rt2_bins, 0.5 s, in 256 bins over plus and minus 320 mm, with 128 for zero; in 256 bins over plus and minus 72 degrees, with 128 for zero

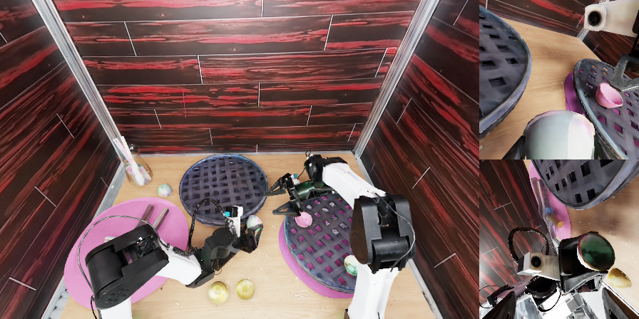R 342 -109 171, -13 91 -41, -30 -42 -85, 77. L 307 -48 90, 74 -63 -25, -48 -75 46, 58. Camera -75 -27 796, 70 3 -71, 2 -100 -3

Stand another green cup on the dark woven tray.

0 128 128 128 129 128 128 49 129 127 132 122 122 128 98
